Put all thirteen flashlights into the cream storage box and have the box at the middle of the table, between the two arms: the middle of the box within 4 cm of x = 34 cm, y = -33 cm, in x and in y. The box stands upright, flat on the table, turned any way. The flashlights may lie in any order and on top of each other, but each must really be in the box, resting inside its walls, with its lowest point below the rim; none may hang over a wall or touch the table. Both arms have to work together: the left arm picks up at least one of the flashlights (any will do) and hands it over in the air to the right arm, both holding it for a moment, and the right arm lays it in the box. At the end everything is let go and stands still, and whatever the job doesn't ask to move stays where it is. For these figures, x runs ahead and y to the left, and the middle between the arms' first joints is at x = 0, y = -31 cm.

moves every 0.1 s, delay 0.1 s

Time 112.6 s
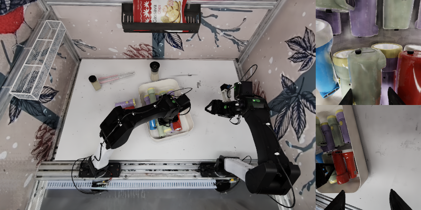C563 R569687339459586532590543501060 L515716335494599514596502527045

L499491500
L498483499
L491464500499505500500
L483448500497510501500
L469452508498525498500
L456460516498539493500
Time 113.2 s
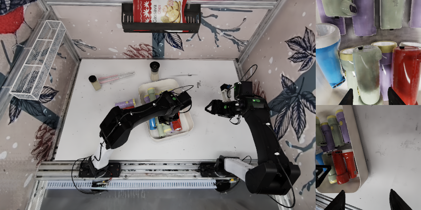C563 R569687339459586532590543501060 L514709336493599514598504521045

L441477517498548494500
L439491517498555495500
L445500514499559495500
L449503513500561495500
L450502514502560493500
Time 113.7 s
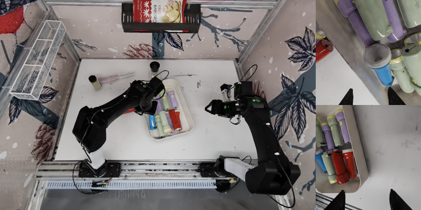C563 R569687339459586532590543501060 L487704343500600509595502470045

L451500514504560492500
L452502515505558492500
L453503515507556492500
L459506514507548492500
L464508512507541493500
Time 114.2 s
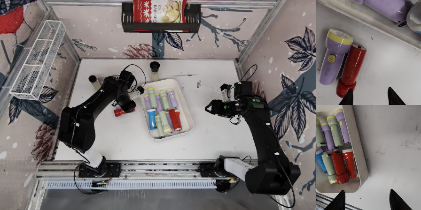C563 R569687339459586532590543501060 L462707349507600504562499421045

L477507507506531493500
L487507503504522494500
L498505501503514495500
L503503500502509495500
L505502500502505494500
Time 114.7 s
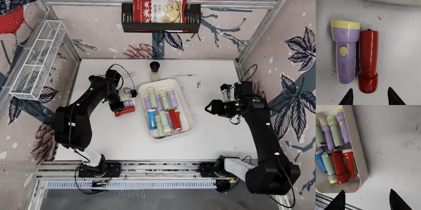C563 R569687339459586532590543501060 L451710352510599505537501407045

L505502499501503494500
L505502499501502494500
L505501499501501494500
L504500499501501495500
L503498500501500497500
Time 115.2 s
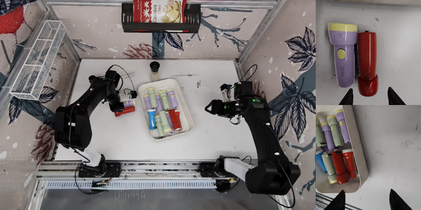C563 R569687339459586532590543501060 L452711351512599505534500406045

L503497501
L501496500
L500497500
L500497500
L500498500
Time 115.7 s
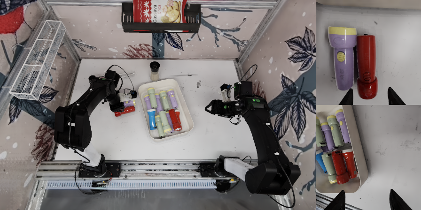C563 R569687339459586532590543501060 L453711351515599505533500406045

hold
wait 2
L500505502501500500500
L500510505503500500500
L500517506
L500521506
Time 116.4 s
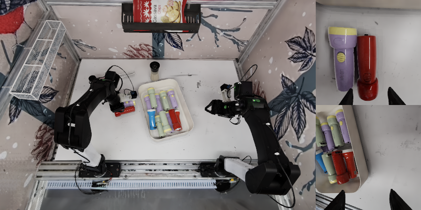C563 R569687339459586532590543501060 L453712351515599506533501406045

L501523507
L500526506
L500530505
L500533503
L499530499497501501500
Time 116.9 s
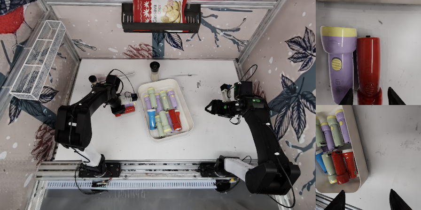C563 R569687339459586532590543501060 L453719352515598509533504406045

L499525497496500501500
L499518498497500501500
L499514499
L499511499
L499510499
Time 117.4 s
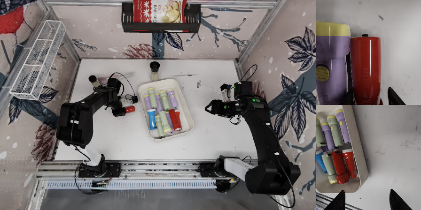C563 R569687339459586532590543501060 L453724352515598508533503406045

L499510498
L499510498497500501500
L499509498
L499505499
L499502499
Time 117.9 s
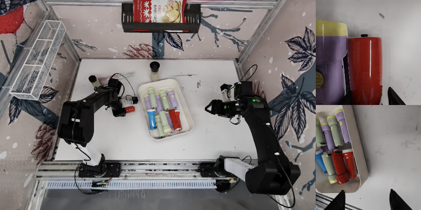C563 R569687339459586532590543501060 L453726351515599506533501406045

hold
hold
L499500499500500500470
L499500499500500500470
L499501499500500500480
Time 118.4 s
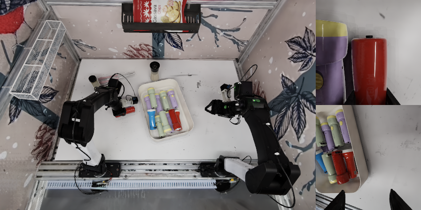C563 R569687339459586532590543501060 L453726351515599506533501406036

L499501499500500500480
L499501499500500500480
hold
L499501498
L499491497499500501490
L498482496
L501457496497498501490
L505432497497496501490
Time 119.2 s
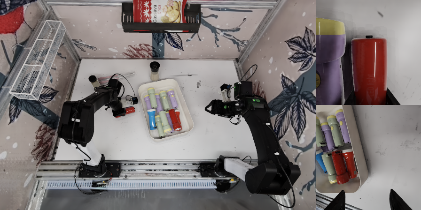C563 R569687339459586532590543501060 L452726350514599504533499406036

L523417508500482503490
L538416511501469504490
L555441510500457504490
L559463512500447503490
L560487514499440503490
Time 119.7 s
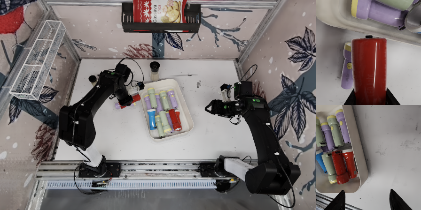C563 R569687339459586532590543501060 L466700356511599510555502417035

L561497518499435502490
L563499519502433501490
L564497520505431501490
L565503521507431500490
L565510521508433499490
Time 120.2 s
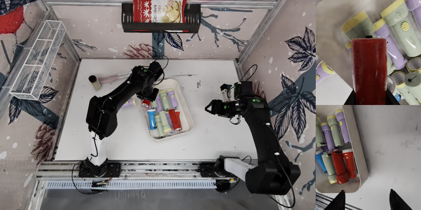C563 R569687339459586532590543501060 L494702362500599511596503472035

L548522517506448497490
L532531513505463497490
L510525505502477499490
L503516507503486500490
L501506505503492501490
